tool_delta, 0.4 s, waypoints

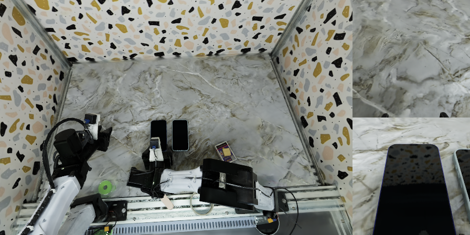R -84 752 234, -3 46 89, 100 -2 5, 71. L -298 676 290, 19 51 84, 98 -1 -22, 41. Camera 775, -1 89 45, 100 1 0

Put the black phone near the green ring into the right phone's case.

R499500501500499499512 L500500500500500500499
